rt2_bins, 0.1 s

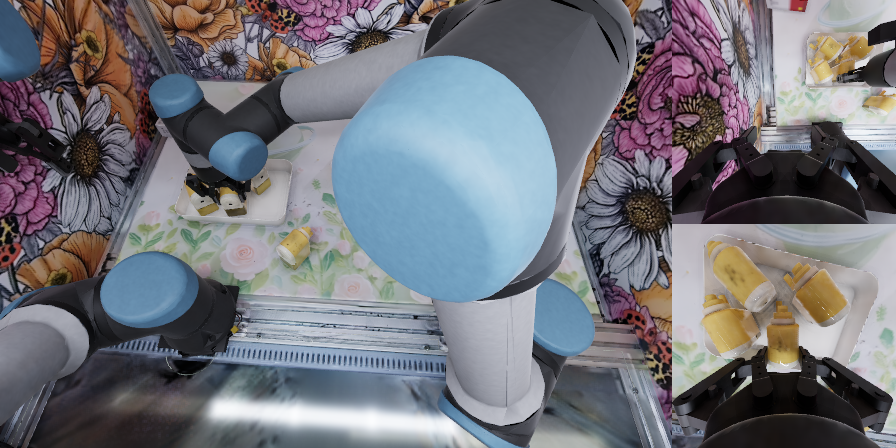R 261 282 73, 0 1 -100, 20 -98 -1, 44. L 160 503 290, 0 0 -100, -1 -100 0, 85. Camera -120 10 689, 47 3 -88, 7 -100 0

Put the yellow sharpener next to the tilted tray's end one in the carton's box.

0 127 128 128 128 128 128 85 128 128 128 128 128 128 0
